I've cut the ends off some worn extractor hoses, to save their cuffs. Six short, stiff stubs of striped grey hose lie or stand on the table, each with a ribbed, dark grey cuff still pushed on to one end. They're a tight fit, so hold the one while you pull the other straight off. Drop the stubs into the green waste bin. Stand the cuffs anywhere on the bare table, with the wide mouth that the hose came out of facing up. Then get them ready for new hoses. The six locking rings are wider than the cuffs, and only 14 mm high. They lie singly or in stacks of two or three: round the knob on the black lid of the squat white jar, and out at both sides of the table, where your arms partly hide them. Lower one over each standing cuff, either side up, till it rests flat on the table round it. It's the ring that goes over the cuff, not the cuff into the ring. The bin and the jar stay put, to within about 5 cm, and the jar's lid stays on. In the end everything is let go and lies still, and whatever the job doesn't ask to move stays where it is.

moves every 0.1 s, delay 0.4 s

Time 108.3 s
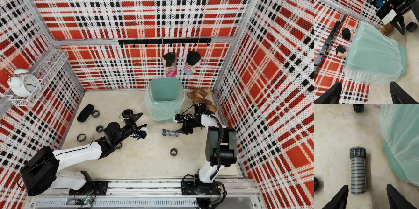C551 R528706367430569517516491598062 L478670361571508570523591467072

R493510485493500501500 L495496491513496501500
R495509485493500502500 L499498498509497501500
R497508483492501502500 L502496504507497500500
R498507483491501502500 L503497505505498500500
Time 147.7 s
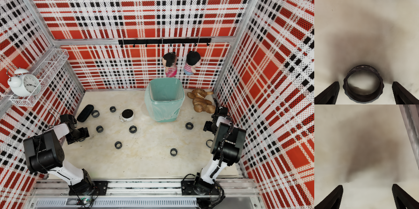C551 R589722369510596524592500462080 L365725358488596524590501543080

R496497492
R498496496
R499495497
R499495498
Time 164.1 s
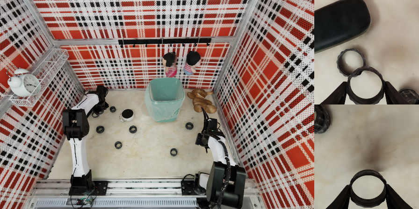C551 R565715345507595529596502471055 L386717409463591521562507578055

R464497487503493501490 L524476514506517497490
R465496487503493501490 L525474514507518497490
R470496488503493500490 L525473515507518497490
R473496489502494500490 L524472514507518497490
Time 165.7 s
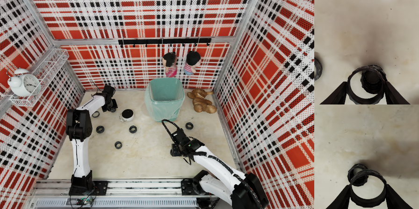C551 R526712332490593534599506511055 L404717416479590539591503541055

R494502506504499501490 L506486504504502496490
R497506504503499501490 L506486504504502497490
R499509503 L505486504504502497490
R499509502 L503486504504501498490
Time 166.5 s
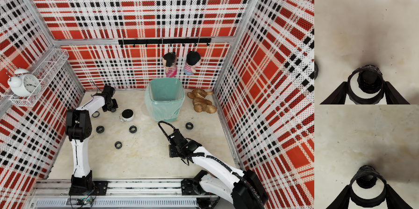C551 R522713332488592536599507515055 L405717417482590540592500539055

R499502502 L499503499
R500502502 L499502500
R500502502 L499502500
hold
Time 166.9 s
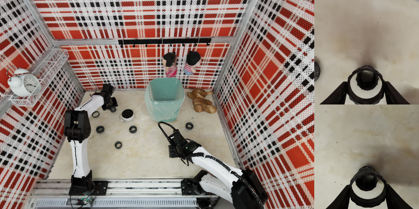C551 R522714333487592537599508515055 L406713418484588544592498538055

hold
hold
hold
hold
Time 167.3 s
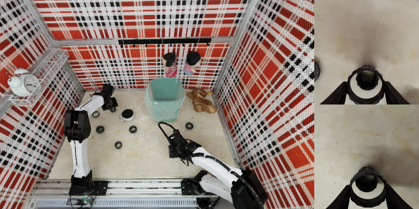C551 R522715333487592537599508515055 L406713418484589543592498538055

hold
hold
hold
hold
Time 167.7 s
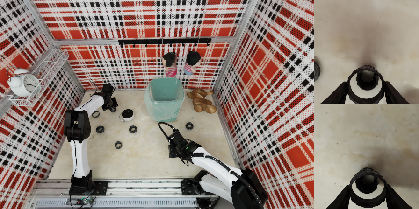C551 R522715333487592538598508515055 L406713418484589543592498538055

hold
R497500499500499500490 L501502501
R494500498500498500490 L502502502
R493501497500497500490 L503503503
R495504497499498499490 L503506503
R498507498498499498490 L503508502
R500510497496500497490 L502511502499500500490
R501511497495500496490 L501514501498500500490
R500509497496500497490 L501515500
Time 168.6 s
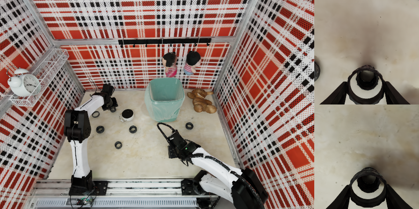C551 R521715332486591538598507518055 L406713418484589544592498538055

R500508497497500497490 L501518499496500501490
R500508497497500497490 L501520499496500501490
R501510496496500497490 L501522499496500501490
R501511496495500496490 L501521498496500501490
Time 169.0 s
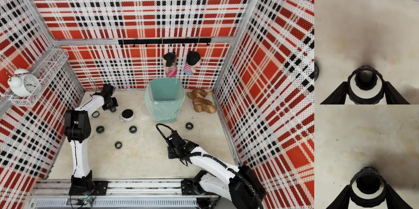C551 R521717332489593535598505518055 L406713418484588544592498538055

R501510496495500496490 L501519499496500501490
R500510498496500497490 L501520499496500501490
R499509499497500498490 L501521499496500501490
R498509501497501498490 L501520500497500500490
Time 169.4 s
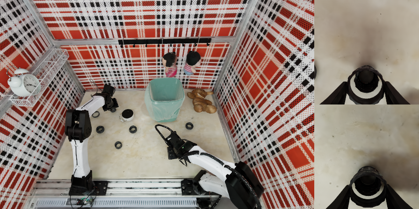C551 R521720331492594532598502519055 L406716418484589542592499538055

R497511501497501498490 L501519501
R498511501497501498490 L501519501
R497508501 L501520500497500500490
R498504501 L501519499496500501490
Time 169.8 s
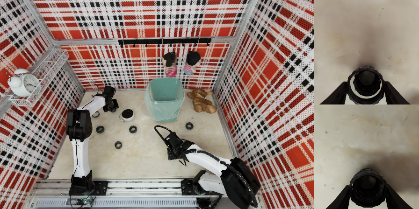C551 R522722331494595530598500519055 L406719418483590540592500538055

R499503500 L501518498496500501490
R500503499 L501514498497500500490
R500503498 L501511499
R500503498 L501510499
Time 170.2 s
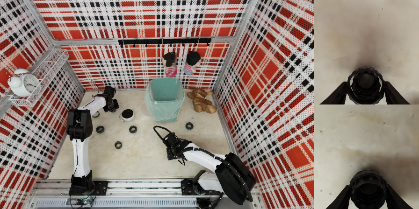C551 R521725332495596528598499519055 L407721418484590541592500538055

R500503498 L501510499
R500501498 L501509499
L501507499
L501503500
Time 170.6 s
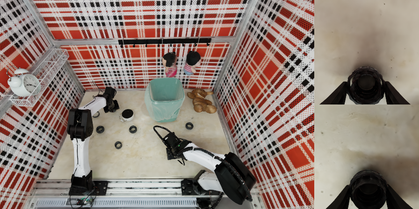C551 R521725332496596528598499519055 L406722418483590540592500538055

hold
hold
R500500500499500499526 L501500501500500500526
R500500500499500499526 L501500501500500500526
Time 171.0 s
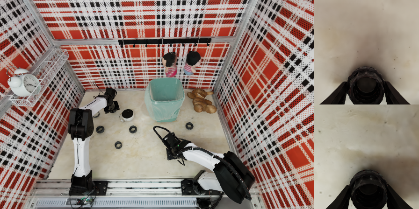C551 R521725331496596527598499518055 L406724418483591538592501538055

R500500500499499500522 L501500501500500500523
hold
L499497501
L499497501
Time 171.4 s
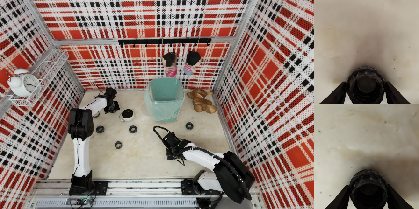C551 R521725331496596527598499518068 L407724418483591538593501538068

R499490500 L499490500
R499482500 L499481500
R499467501 L499469500
R499457502 L499459498
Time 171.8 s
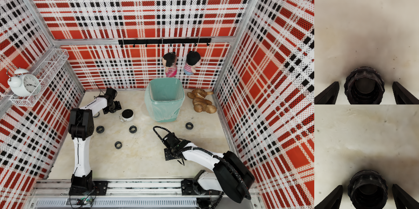C551 R521726331497596527598499518080 L407725418483591538593501538080

R507456508502500501492 L486465491499494499500
R516461513502500500492 L474473485497489498500
R517477509 L475482483497490498500
R517479510503498499500 L468484483498487498500
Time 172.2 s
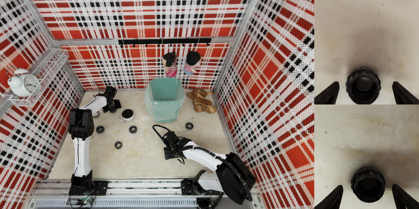C551 R520720332496596526598499519080 L407720419483591539593501538080

R515478514505497500500 L465484485500485497500
R515471519509497502500 L464485484500482497500
R514467523511498503500 L463487482499480497500
R511469521512497503500 L465490481498479497500
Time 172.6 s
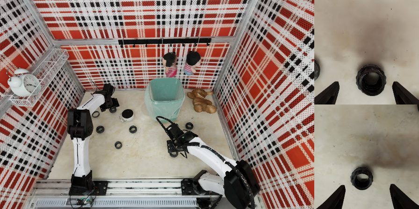C551 R524709336497596529599498516072 L402718417482592533589502545080

R510471519512497503500 L467490481497479497500
R509473518511497503500 L469490482497479497500
R508473519512497503500 L470489484497479498500
R507473520511497504500 L472493485497479498500
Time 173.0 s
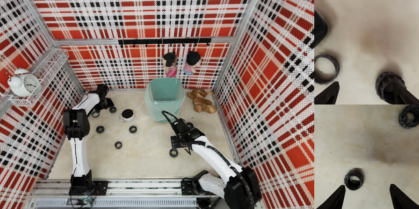C551 R530701342496593536599498516072 L392718414479593529580500560080

R506474520511497504500 L474498484495479498500
R505474520511497504500 L476507483493480498500
R503475520511497503500 L478513482492480498500
R503475519511497503500 L484518483492484499500
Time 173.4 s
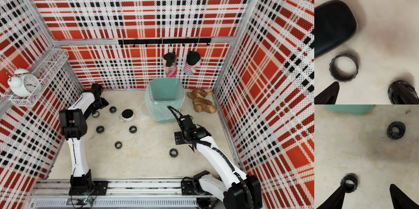C551 R534696346495591542599498516072 L384715412477594524569498572080

R503476519511497503500 L489519485494489500500
R503477518510498503500 L493517488495493500500
R502479516509498503500 L494516490497496501500
R500481515508498503500 L494516490496497501500
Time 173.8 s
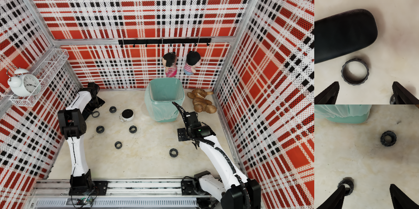C551 R537692350494588546599498516072 L379715410476595518555498583080

R500483514507498502500 L494518490496497501500
R500484513506498502500 L494515492497497501500
R500485513506498502500 L494516491497498501500
R501486512505499502500 L494517490496498501500
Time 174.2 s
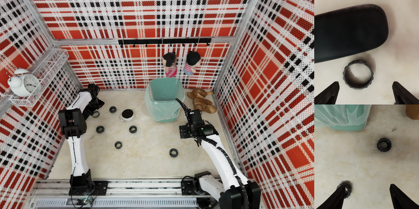C551 R539688353493586550599499517072 L378718409476596515550499586080

R501488511505499502500 L494516490496498501500
R499489510505499502500 L494513491497498501500
R498491508504499501500 L494511491497498501500
R498491507504499501500 L494510490496498501500
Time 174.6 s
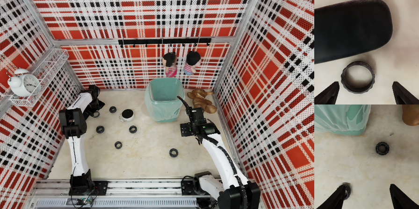C551 R540685355492585552598499517072 L378721409476596515550499587080

R498492507504499501500 L494508491496498501500
R498492506504499501500 L495508490496498501500
R498492506504499501500 L495508491496498501500
R498493506504499502500 L496508491497499500500
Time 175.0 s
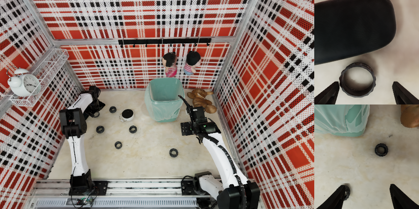C551 R541684355492585552598499517072 L378722409476596515550499587080

R498494506504499502500 L497507492497499500500
R499496504503500501500 L498503496
R500497502 L501497503
R500498501 L502496503
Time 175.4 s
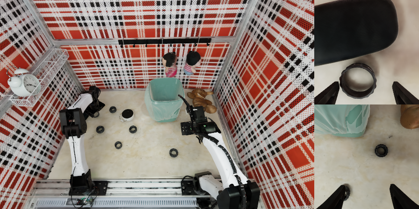C551 R540684356491584553598499518072 L377723408474596514549501587080

L502496503
L501496503
L501496503
L501496503
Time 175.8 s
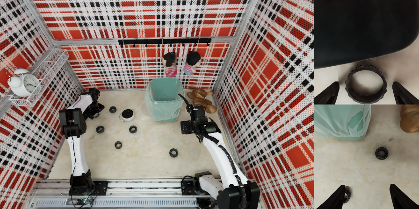C551 R540683357490583555598499518072 L376725406475596511548503588080

L501496503
L500497502
hold
hold
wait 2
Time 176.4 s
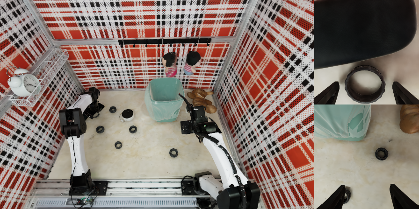C551 R540682357490583555598499518072 L376725406474596511548502588080

L500500500500500500460
L501500500500500500460
L500500500500500500460
L500500500500500500460
L500500500500500500460
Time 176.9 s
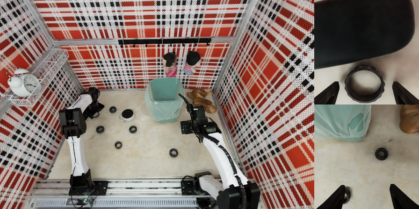C551 R540682357490583556598499518072 L376725406474596511548502588061

L500500500500500500460
L500489500
L500478500
L511469490500502499490
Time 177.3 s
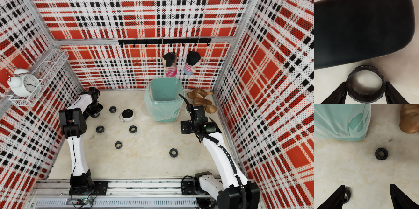C551 R540682357490583556598499518072 L376725406474596511548502588055

L523466479500503499490
L532471467499504499490
L537471464501505499490
L536474467503504499490
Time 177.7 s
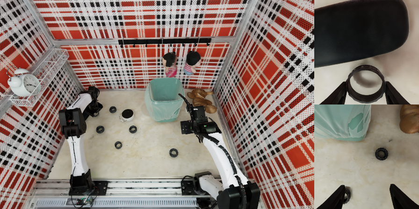C551 R540682357490583556598499518072 L376722407474596512548502588055

L524482477503502499490
L522486479504502499490
L524489477504503499490
L529489469504504499490
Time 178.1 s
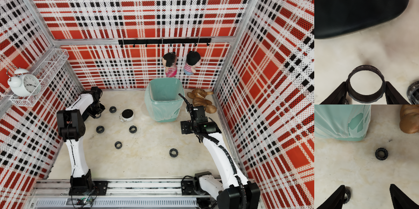C551 R540682357490583556598500518072 L385716397475596509552505585055

L523486480505504499490
L523486481506504499490
L523488479507505499490
L523492473505505499490
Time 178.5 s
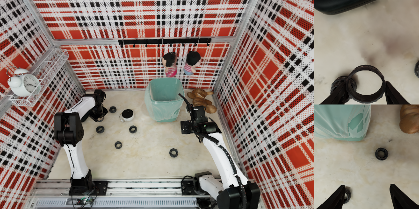C551 R540682357490583556598500518072 L394715387476597508556507582055

L527490471505507499490
L528489473507508499490
L521491478506506499490
L520492476506507498490
